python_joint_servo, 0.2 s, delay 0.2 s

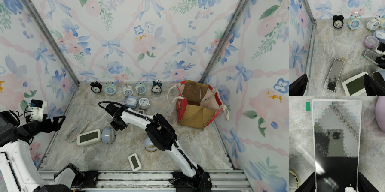R joints 54 138 114 -47 2 5, 322 127 22, 21 23 -95, 75 -67 1, 63. L joints 47 55 59 -53 39 36, 244 410 261, 80 -6 -59, -7 -100 0, 92. Camera -46 -48 796, 63 0 -78, 0 -100 0
right.servo_j([0.948, 2.405, 1.981, -0.826, 0.043, 0.089])
right.gripper.move(0.063)
left.servo_j([0.824, 0.961, 1.031, -0.930, 0.687, 0.626])
left.gripper.move(0.092)

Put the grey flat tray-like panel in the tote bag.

right.servo_j([0.948, 2.399, 1.996, -0.845, 0.043, 0.089])
right.gripper.move(0.035)
